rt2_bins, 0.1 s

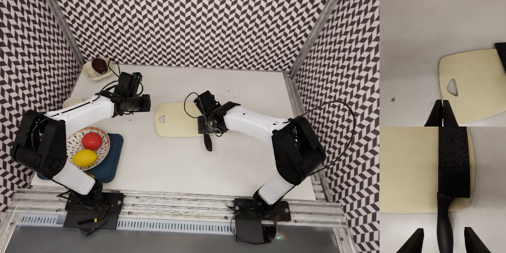R 301 -106 89, 43 7 -90, 10 -99 -2, 48. L 375 158 130, 61 -23 -76, -9 -97 22, 0. Camera -193 -28 844, 55 0 -84, 4 -100 3

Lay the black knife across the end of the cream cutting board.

0 126 127 133 128 128 128 115 128 128 128 128 128 128 255
